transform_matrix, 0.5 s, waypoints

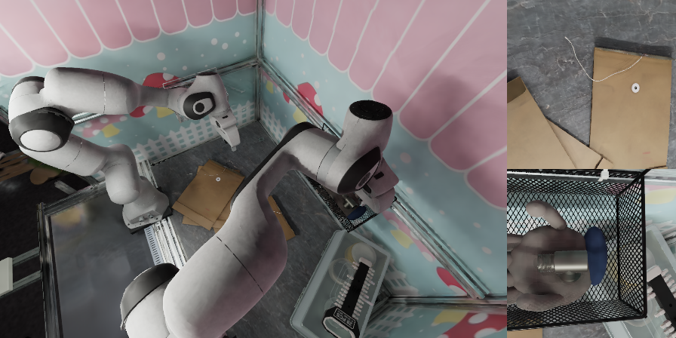R 601 -208 527, 15 -21 -97, -6 -98 21, 70. L 420 229 345, 0 -42 -91, 1 -91 42, 66. Camera 232 -302 1087, 25 44 -86, 87 -49 0
right matrix: 0.987 -0.058 0.148 0.601 -0.026 -0.977 -0.212 -0.208 0.156 0.205 -0.966 0.527; gripper: 0.070
left matrix: 1.000 0.007 0.001 0.420 0.006 -0.907 -0.421 0.229 -0.002 0.421 -0.907 0.345; gripper: 0.066

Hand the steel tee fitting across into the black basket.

right matrix: 0.992 -0.029 0.123 0.590 -0.007 -0.984 -0.177 -0.209 0.126 0.175 -0.976 0.521; gripper: 0.071
left matrix: 1.000 0.011 0.001 0.419 0.010 -0.907 -0.422 0.230 -0.004 0.422 -0.907 0.346; gripper: 0.065
